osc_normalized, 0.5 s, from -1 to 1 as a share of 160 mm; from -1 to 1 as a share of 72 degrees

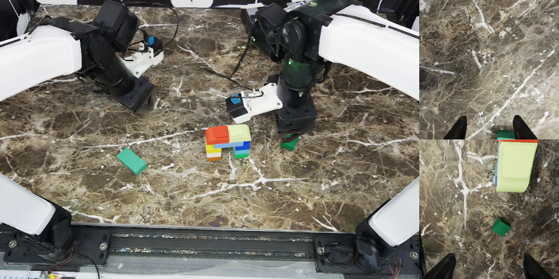R 218 -135 145, -1 -1 -100, 99 16 -1, 70. L 298 168 109, 28 -18 -94, -57 -82 -1, 49. Camera -152 -1 689, 52 2 -86, 3 -100 0

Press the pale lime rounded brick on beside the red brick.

done
